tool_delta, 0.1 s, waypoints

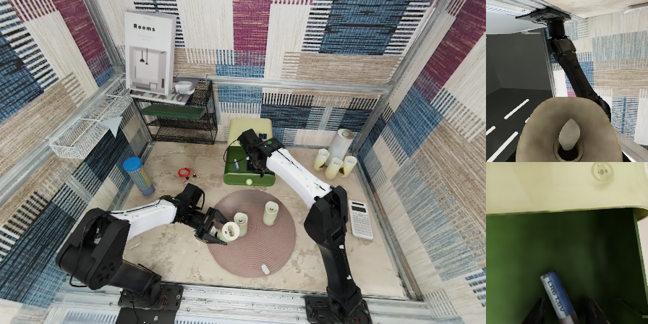R 87 640 547, 15 83 54, 99 -8 -15, 35. L -42 652 265, 92 7 -39, 39 -13 91, 52. Camera 817, 1 75 66, 100 -1 0

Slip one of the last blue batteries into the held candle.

R501499505500503501499 L501501500500500500459
